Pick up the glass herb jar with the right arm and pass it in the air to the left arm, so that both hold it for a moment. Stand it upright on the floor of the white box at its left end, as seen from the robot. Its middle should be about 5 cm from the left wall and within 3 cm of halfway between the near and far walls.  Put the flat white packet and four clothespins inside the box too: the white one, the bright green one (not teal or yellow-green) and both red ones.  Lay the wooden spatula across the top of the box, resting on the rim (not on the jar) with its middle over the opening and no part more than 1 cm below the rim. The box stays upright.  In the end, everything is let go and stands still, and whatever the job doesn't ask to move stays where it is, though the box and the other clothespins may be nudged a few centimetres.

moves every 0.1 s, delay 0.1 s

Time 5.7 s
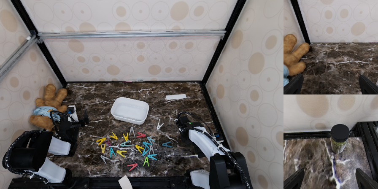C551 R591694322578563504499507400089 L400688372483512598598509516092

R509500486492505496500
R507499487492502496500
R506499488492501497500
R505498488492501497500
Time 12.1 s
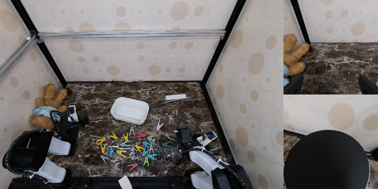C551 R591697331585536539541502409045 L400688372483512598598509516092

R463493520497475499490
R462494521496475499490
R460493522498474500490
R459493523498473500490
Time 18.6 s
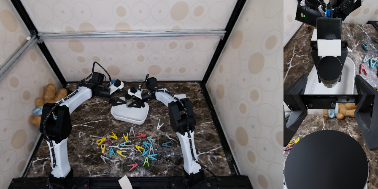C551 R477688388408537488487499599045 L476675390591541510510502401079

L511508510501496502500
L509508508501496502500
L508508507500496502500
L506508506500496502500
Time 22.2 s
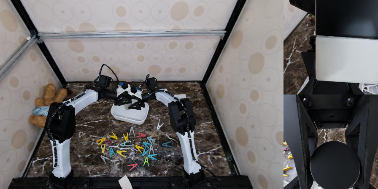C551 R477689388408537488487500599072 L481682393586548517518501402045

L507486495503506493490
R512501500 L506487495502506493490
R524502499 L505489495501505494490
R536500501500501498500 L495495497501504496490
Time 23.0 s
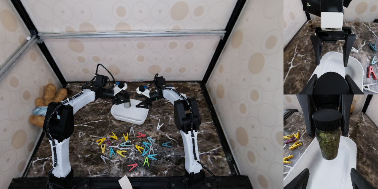C551 R492688393408539495495500600072 L475680395590541516515504401045

R536497516500513490500 L469527503498502501490
R539508518499515489500 L477534501497503501490
R542515520497516488500 L484536500498503500490
R544519520496516488505 L493535497498503500490
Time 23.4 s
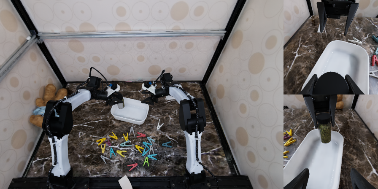C551 R502686399411546507507498600072 L466690398590542515515503401045

R543519520496515488505 L498534495
R542519520496515489500 L501529494
R542519520496515489500 L501524495
R542519521495515489500 L501514496
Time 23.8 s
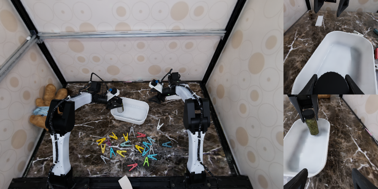C551 R513689405417553518520498598076 L465698397590542514514502401045

R542520522495515489500 L501507497
R542524522494515489500 L501504497
R543531520492516489500 L501504496
R543537519490516490505 L501505495498501500531
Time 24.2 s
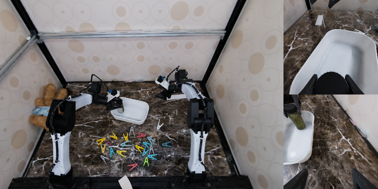C551 R527688413426559532535494593076 L465700397590541514514504401045

R543539519489516490505 L501505495498500500531
R543537519489516490500 L501504496498500500527
R543536518489516491500 L500504498
R543537517488516491500 L490498496
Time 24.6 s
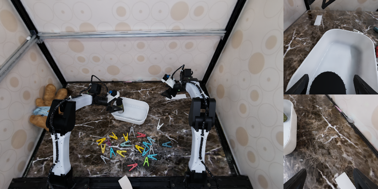C551 R539693421436566539549495587081 L465701396590541513513503401074

R543539517488517491500 L480494493
R540542515487517491500 L469490490
R537545513487517491500 L461484489500499502500
R527544507488515493500 L460479484501498505500
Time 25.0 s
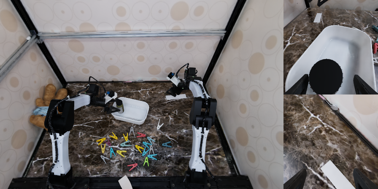C551 R550698428446572545561496579081 L458702395590542513514500401074

R519544502489513494500 L463476477501498507500
R511537498490509495500 L466477471501498509500
R508533498492506496500 L466482470501498511500
R506531497493504497500 L464488470500497512500
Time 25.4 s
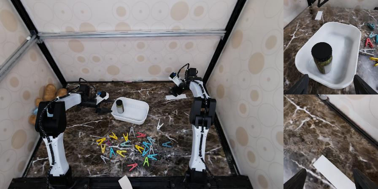C551 R554701430453575546568498573081 L447696388588545516517501401074

R506529497494503497500 L463491469499496513500
R504527497494502498500 L463492468498496514500
R504527497495501498500 L463491468498496514500
R503524497495501498500 L463491468498496514500
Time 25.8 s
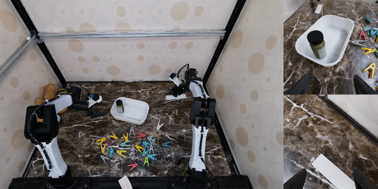C551 R554705429454577545569499572081 L436694380583553519521502402074

R502516497497501499500 L462492467497496514500
R501506498 L463493467497496514500
L467493469497497513500
R500497501 L474495472496498511500
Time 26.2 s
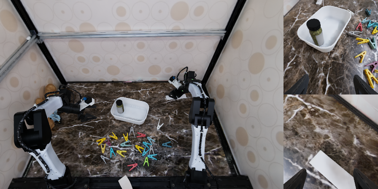C551 R555710429456579542570501572081 L425691373576560523526504404074

R500496501 L478496476496499510500
R500497501 L482497478496499509500
R500497500 L483497479496499508500
R499497500 L485496480497499507500
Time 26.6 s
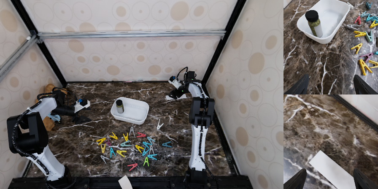C551 R555709429456579542570500572081 L420690369573564523527504404074

R499497500 L487495483497499507500
R499497500 L491496485497500506500
R500497500 L491496486497500506500
R500497500 L490495487498500506500
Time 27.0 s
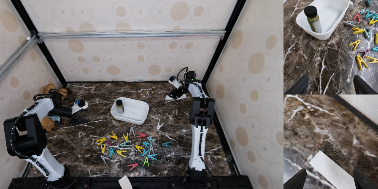C551 R555709429456579543570500572081 L418690367571566523528503404074

R499497500 L488494487498499506500
R499497500 L489493488498499506500
R499497500 L492494489498499506500
R500497500 L494495490498500505500
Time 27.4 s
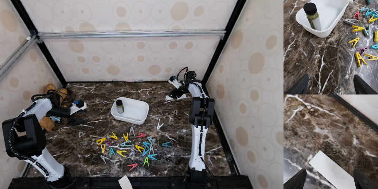C551 R555709429456579543570500572081 L416690365570568523529503404074

R500497500 L495495491498500504500
R500497500 L495495492498500504500
R499497500 L495495492498499504500
R499497500 L495495493499499504500
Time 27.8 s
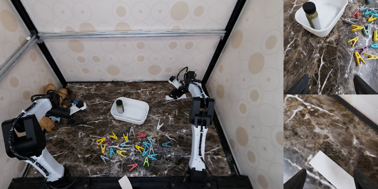C551 R555709429456579543570500572081 L415690365569568523528503404074

R499498500 L496495494499500504500
R500498500 L498497496
R500498500 L499499498
R500498500
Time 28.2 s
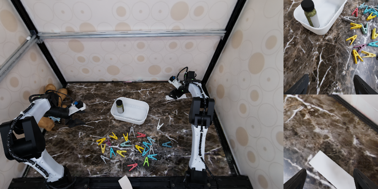C551 R555709429456579543570500572081 L414689363567571522529502404074

R499498500 L500499502
R499498500 L500499502
R500498500
R500498500
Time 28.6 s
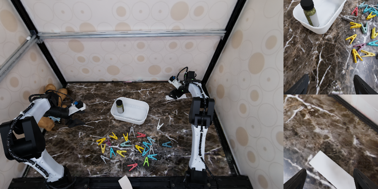C551 R555709429456579543570500572081 L414688363567571522528503404074

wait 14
R498506502499500501500
R496512504498500502500
R497518505496501503500
R498526506494501504500
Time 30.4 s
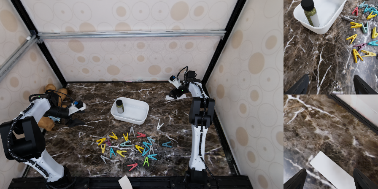C551 R555707429455578543570500572081 L414688363567571522528503404074

R499537504492501504500
R499547500489502504500
R499548496489501503500
R500542496492501502500
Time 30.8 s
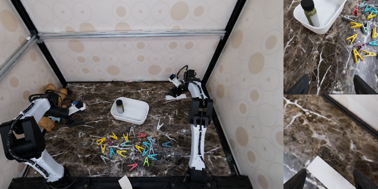C551 R554709432453577543570503571081 L414688363567571522528503404074

R500534494494500501500
R500529491495500501500
R500529485494498500500
R502525481495496499500
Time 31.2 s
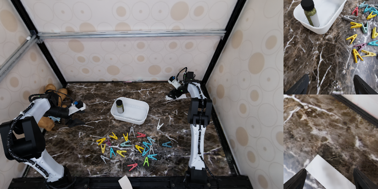C551 R554716429452579538570508571081 L414688363567571522528503404074

R504515479497493498500
R507507476498491496500
R509506471496487494500
R510507467495484493500
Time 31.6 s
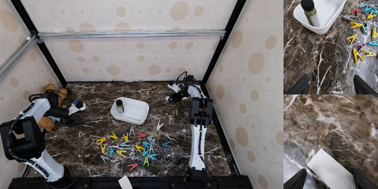C551 R555719423452581532566510575081 L414688363567571522528503404074

R511507466494481491500
R512508463493478489500
R514508464493476487493
R516507464492475485493
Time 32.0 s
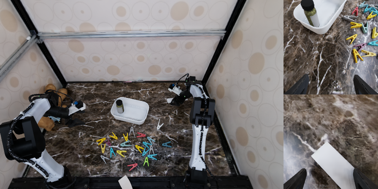C551 R557719415453586520551508585078 L414688363567571522528503404074

R517508467493474484493
R517511467492473484500
R517516465492473484495
R516519466491474484500
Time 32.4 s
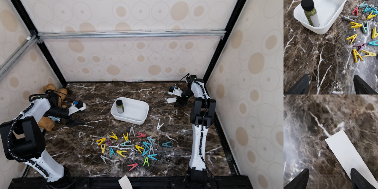C551 R560716409461592510531502595070 L414688363567571522528503404074

R513521471492480487500
R512518474493481488500
R511517475493482488500
R510513477494482489500
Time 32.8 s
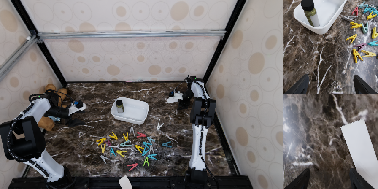C551 R564719403470595502514503599069 L414688363567571522528503404074

R509509479495482488493
R507506480497480488493
R505504482497483489500
R504504485498485490500
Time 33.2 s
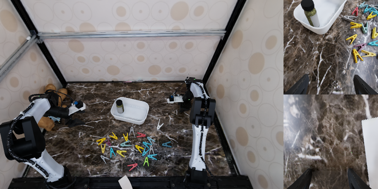C551 R565720398478598496499503600062 L414688363567571522528503404074

R504505488499486491500
R504507489498489492500
R503507492498492494500
R503506494498495495500
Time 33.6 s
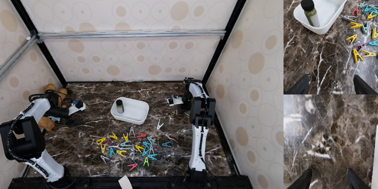C551 R566720397484599496491502600062 L414688363567571522528503404074

R503506494497496496500
R503506493497497497500
R502505494497497497500
R501505494497498498500
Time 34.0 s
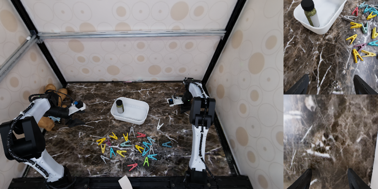C551 R566720397485599496489502599062 L414688363567571522528503404074

R500505494497498498500
R500505494497499499500
R500504495
R500503496
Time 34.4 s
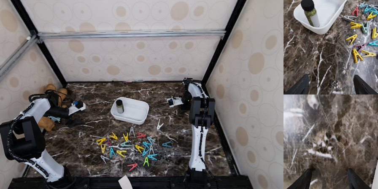C551 R566721396487599495487503599062 L414688363567571522528503404074

R500503497
R500503498
R500503499
R500502499
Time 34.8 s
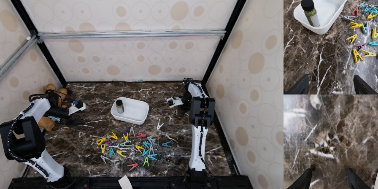C551 R566721395487599493487505599062 L414688363567571522528503404074

R500502500
R500502500
R500502500
R500502501
R500502501
R500502501
R500502501
R500502501
R500502501
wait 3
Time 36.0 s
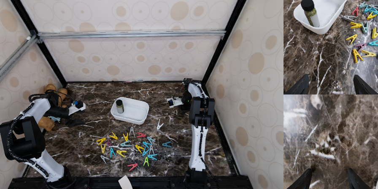C551 R566721395487599493487505599062 L414688363567571522528503404074

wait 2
R497497500499505503500
R494493500498510506500
R492489504498516509505
R491486508498520511505
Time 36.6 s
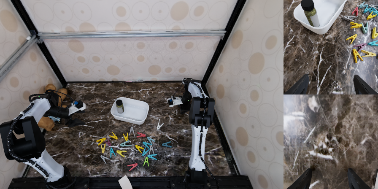C551 R565720396485599493491505599063 L414688363567571522528503404074

R491486511499523513507
R492488512499524514500
R491491515499525515506
R489492520500524516500
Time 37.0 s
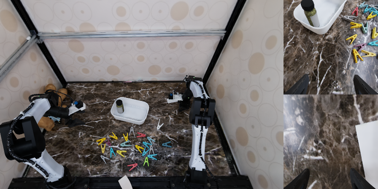C551 R563716401473596499513505599072 L414688363567571522528503404074

R488494526501524516505
R487494528502524516500
R488494531503525516506
R489493534505525516500
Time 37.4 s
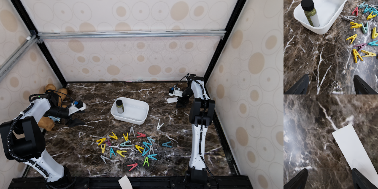C551 R560715408461592507534508594078 L414688363567571522528503404074

R490493537507525516505
R492493538509524515500
R494494530508519512500
R496499523506514508500
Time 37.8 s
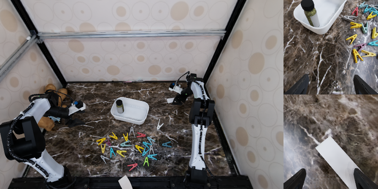C551 R558717416453587518553511584083 L414688363567571522528503404074

R498496521507511506500
R498495520508509504500
R498497516507507503500
R499495512506505502500
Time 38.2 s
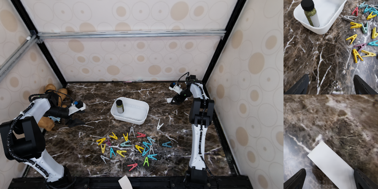C551 R558719420452584525560511579083 L414688363567571522528503404074

R500498509504504501500
R500501506502503500500
R500504504501503499500
R501505503501503499500
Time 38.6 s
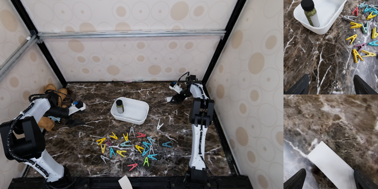C551 R558718422451583527562510578083 L414688363567571522528503404074

R502505503501503499500
R502505501
R502505500
R502505499
